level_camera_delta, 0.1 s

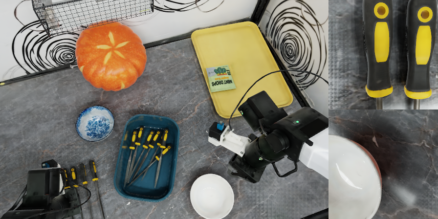R 177 633 134, -29 95 -11, 58 26 77, 25. L -272 736 69, -9 96 27, 95 0 31, 4. Camera 754, 0 90 43, 100 0 0

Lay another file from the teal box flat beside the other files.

R500500500500500500501 L500500500500500500514
